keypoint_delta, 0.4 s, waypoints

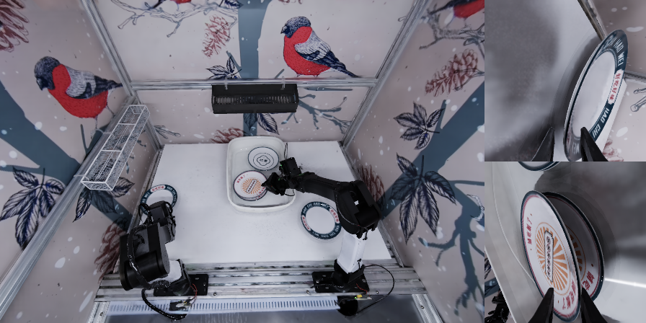R 108 823 529, -63 72 30, 66 70 -28, 26. L -373 869 410, -38 66 64, -34 -75 57, 26. Camera 889, 0 77 64, 100 1 0

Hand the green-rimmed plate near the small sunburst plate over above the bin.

R500514499498500498504505494 L498500504500504495496495502
